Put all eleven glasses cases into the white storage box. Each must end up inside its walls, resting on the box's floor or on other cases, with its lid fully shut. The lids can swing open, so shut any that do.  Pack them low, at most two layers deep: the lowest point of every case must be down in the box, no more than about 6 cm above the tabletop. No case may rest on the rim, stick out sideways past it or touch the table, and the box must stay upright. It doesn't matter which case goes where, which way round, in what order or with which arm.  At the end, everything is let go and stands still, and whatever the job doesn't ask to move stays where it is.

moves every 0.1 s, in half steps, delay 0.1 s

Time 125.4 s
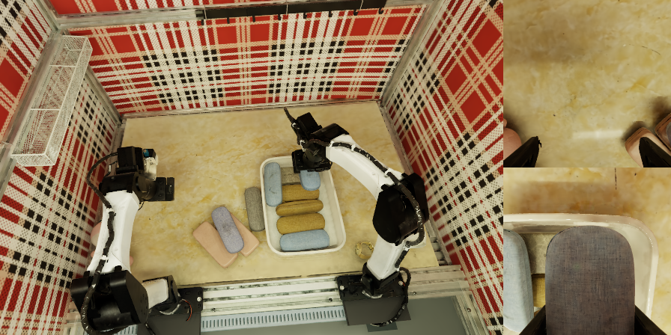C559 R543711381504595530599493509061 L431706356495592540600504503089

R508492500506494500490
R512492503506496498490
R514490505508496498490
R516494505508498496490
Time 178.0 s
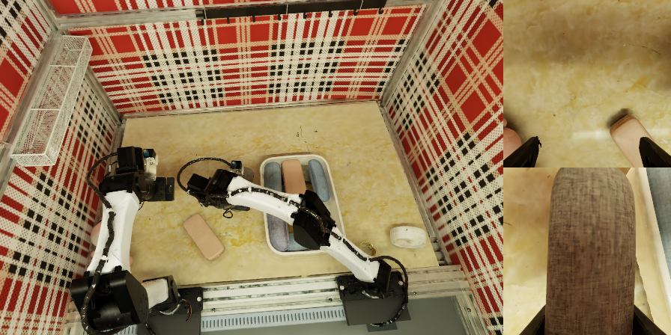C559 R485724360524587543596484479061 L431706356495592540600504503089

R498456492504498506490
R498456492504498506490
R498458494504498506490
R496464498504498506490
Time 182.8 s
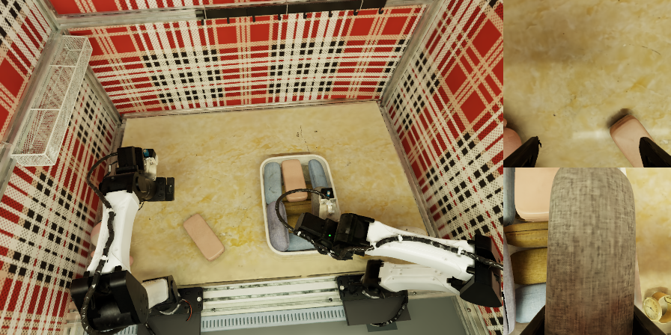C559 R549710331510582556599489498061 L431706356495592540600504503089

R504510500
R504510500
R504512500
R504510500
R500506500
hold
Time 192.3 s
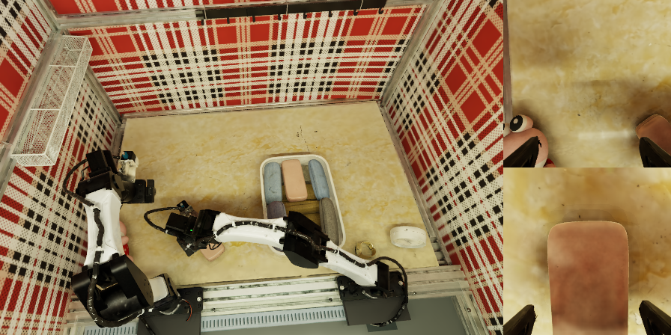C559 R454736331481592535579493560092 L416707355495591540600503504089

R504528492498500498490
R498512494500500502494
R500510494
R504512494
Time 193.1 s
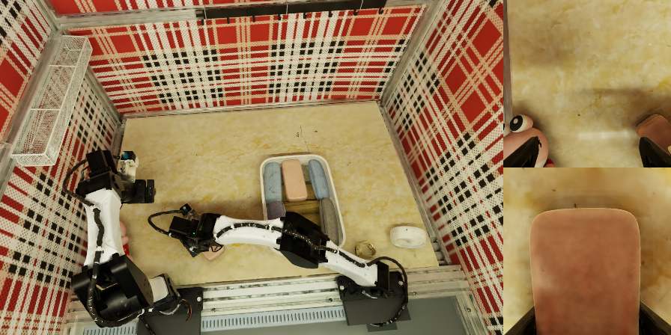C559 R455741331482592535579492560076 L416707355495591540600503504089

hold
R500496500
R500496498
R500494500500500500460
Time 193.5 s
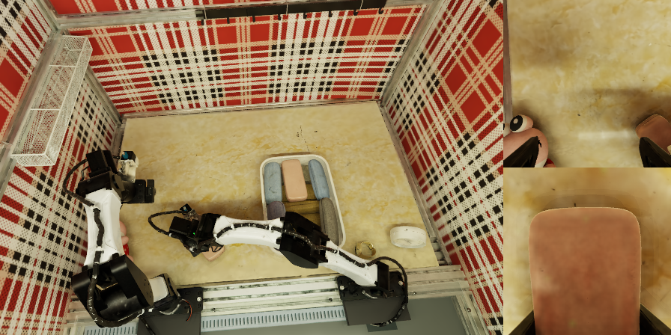C559 R455742331482592535579492560073 L416707355495591540600503504089

R500490498500500500460
R500460500500500500460
R500432500500500500460
R498434500500500500460
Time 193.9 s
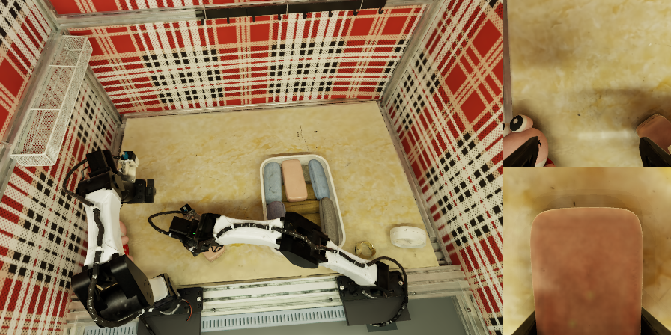C559 R455741331483592535579492560070 L416707355495591540600503504089

R496448500
R502472498
R506482498
R500480500
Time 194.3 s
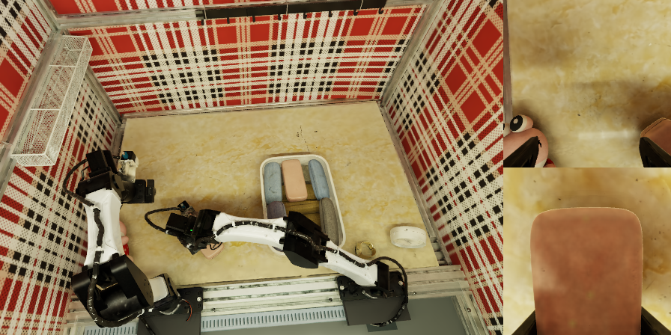C559 R455736331483592534579492560070 L416707355495591540600503504089

R496480500
R494480502
R494480502
R494484502
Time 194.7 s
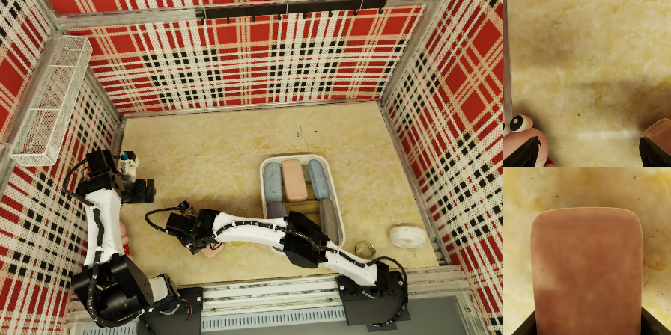C559 R455735331484593534579491560070 L416707355495591540600503504089

R496488500
R498490500
R498490500
R498492500
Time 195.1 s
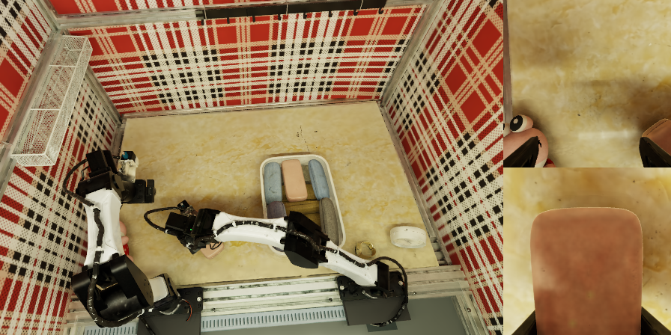C559 R455734331483592534579492560070 L416707355495591540600503504089

R498492500
R498492500
R498494500
R500494500
R500498502
hold
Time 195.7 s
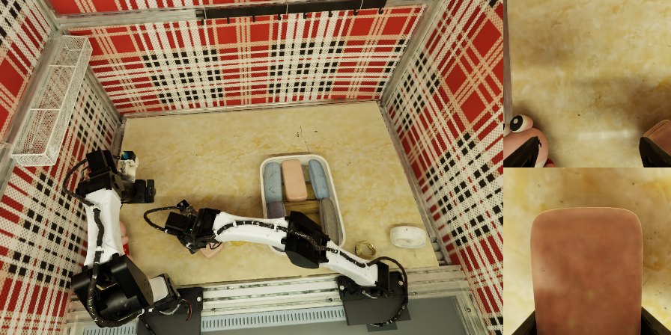C559 R455733331483592535579492560070 L416707355495591540600503504089

R500504502
R500506502
R500506502
R500506500
R502506502
R500504502
R524488503502504502490
R546470507504510504490
R566452508506514504490
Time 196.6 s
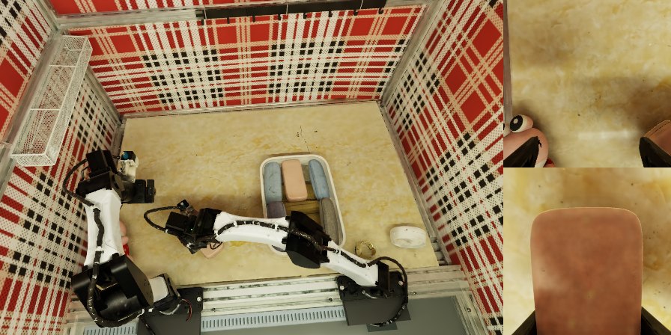C559 R456733330483592535579492560070 L416707355495591540600503504089

R561432514509516511490
R557430517511518513490
R563440520512518509490
R567450522512520507490
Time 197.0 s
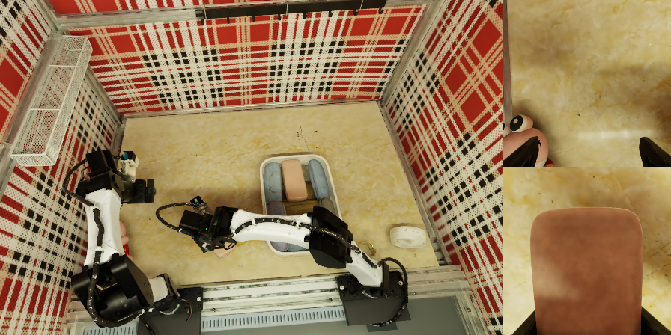C559 R467722330482591538583493555070 L416707355495591540600503504089

R571456522512520505490
R575458522512520503490
R575458522512520505490
R579464523512522505490
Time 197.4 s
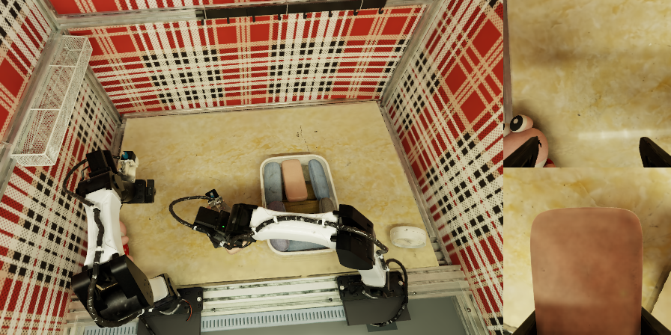C559 R478714331482588544587493548070 L416707355495591540600503504089

R583470523512522503490
R585478523512524503490
R587484523512524503490
R591492523512524501490
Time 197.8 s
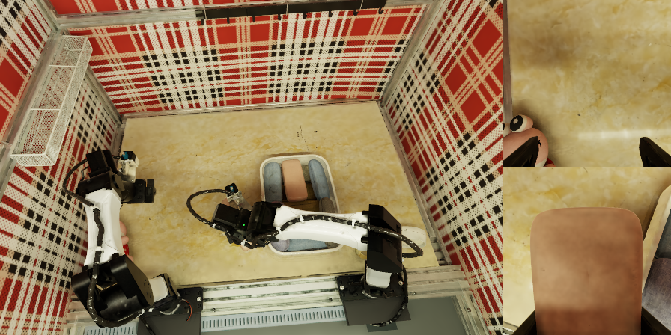C559 R490707332484585549591494540070 L416707355495591540600503504089

R591498523514524501490
R589502523514524501490
R589506523516524501490
R589506523516524503490
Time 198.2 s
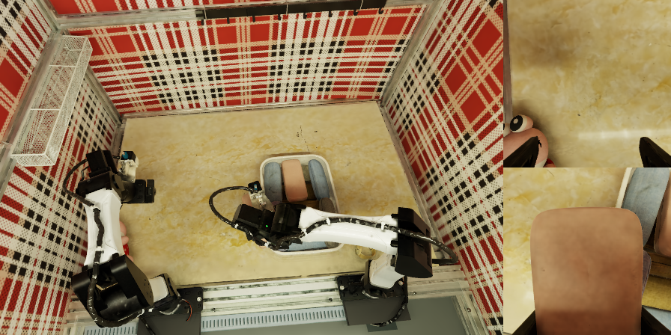C559 R505706334488583555595493530070 L416707355495591540600503504089

R591506523516524501490
R591504523516524501490
R587504523516524501490
R561506520512518499490
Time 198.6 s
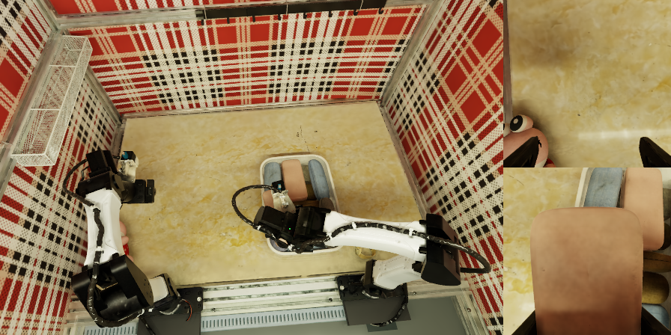C559 R519705335492579561598494520070 L416707355495591540600503504089

R557508519510518497490
R553508517510516497490
R559512515510516495490
R549510513508514494490
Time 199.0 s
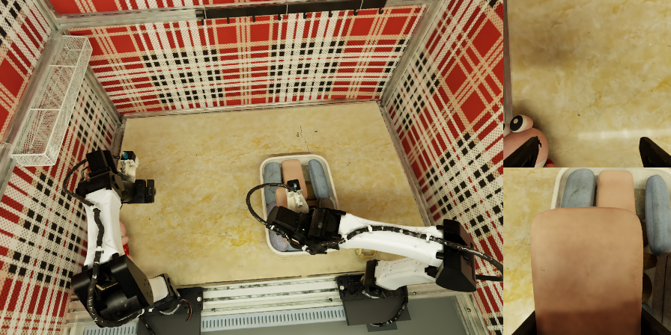C559 R527705337495576564599495513070 L416707355495591540600503504089

R539512512508512494490
R535520512506510492490
R535524510504510492490
R531520512506510494490
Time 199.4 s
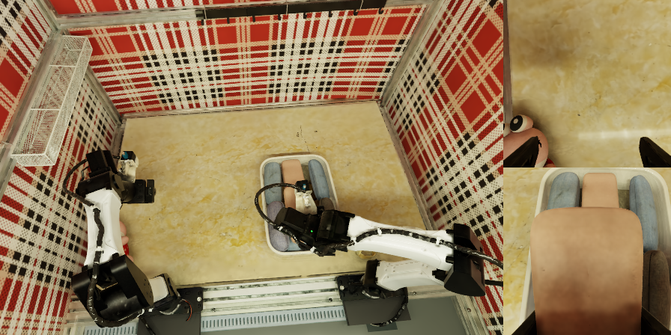C559 R532705337497575566599495509070 L416707355495591540600503504089

R527516512506508496490
R527516512506508496490
R527516512506508494490
R521516511506508494490
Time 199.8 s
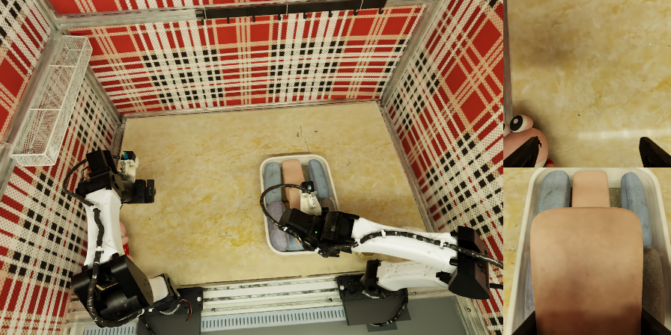C559 R535707338499574567600495507070 L416707355495591540600503504089

R515514511504506494490
R511512511504506494490
R512510509504504494490
R512510509504504494490
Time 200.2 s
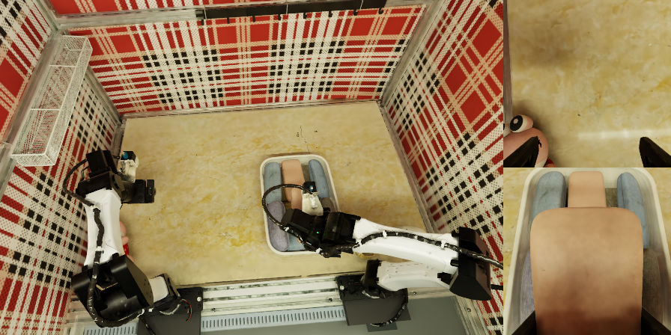C559 R536707338499574568600495506070 L416707355495591540600503504089

R512510509502504494490
R510508507502504494490
R506506504
R502506502
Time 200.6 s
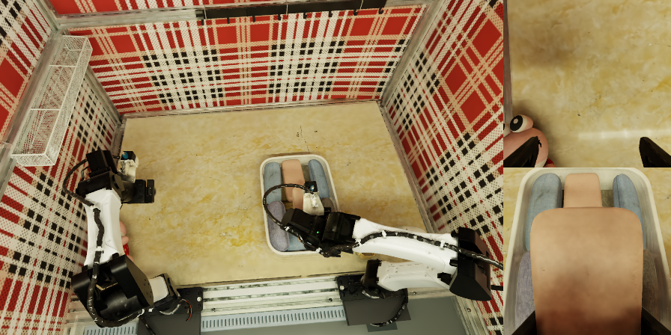C559 R537708339501573569600494504070 L416707355495591540600503504089

R500506500
R500506500
hold
hold
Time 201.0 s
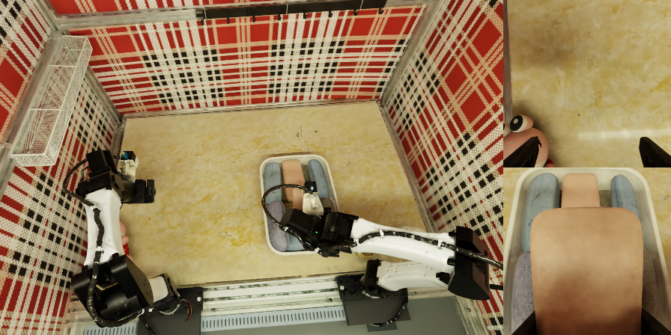C559 R537708339503572569600493504070 L416707355495591540600503504089

hold
R492522502
R484544507
R488562505
R490564503
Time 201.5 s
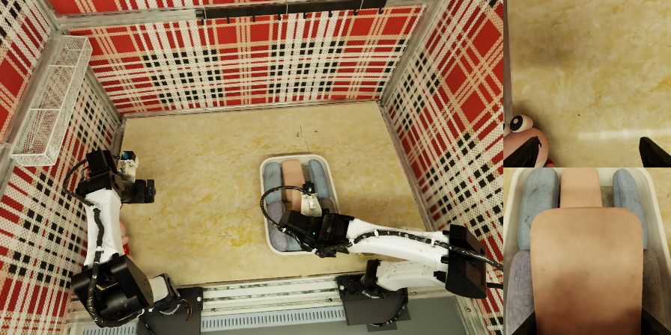C559 R537713339504573568600491504070 L416707355495591540600503504089

R494546502502500506490
R494532502502500508490
R494520498496500508490
R497516490490500507490
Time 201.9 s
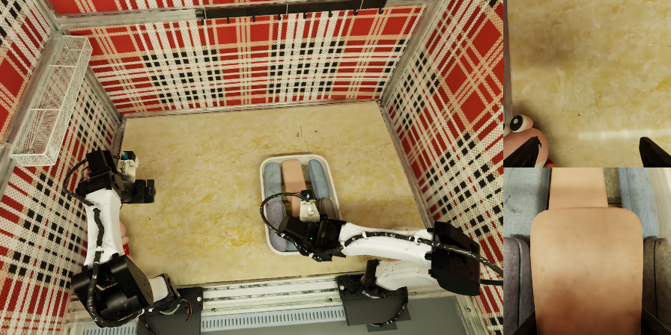C559 R538722339505573568599490504070 L416707355495591540600503504089

R495514486484500505490
R493516482478498503490
R495514484480498501514
R495508486484498501508
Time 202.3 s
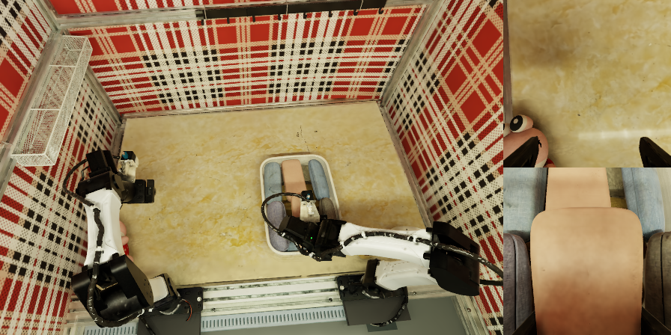C559 R538724338504576565600491503070 L416707355495591540600503504089

R491500489490498503507
R490498491492498504500
R490498491492498504500
R490498491492496504500
